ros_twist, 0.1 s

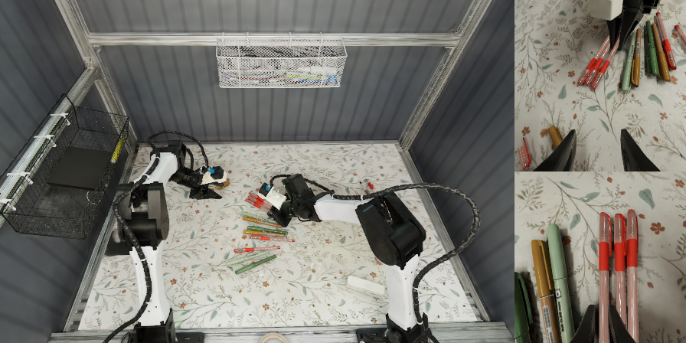R 403 6 14, 36 54 -76, 84 -54 2, 15. L 446 184 92, 5 -75 -66, -98 9 -17, 45. Camera -134 61 877, 64 -1 -77, -2 -100 -1

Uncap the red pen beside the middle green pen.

right_twist: {linear: {x: 0.004, y: 0.002, z: -0.006}, angular: {x: 0.01, y: -0.02, z: 0.00}}
right_gripper: {position: 0.014}
left_twist: {linear: {x: 0.000, y: 0.000, z: 0.000}, angular: {x: 0.00, y: 0.00, z: 0.00}}
left_gripper: {position: 0.045}
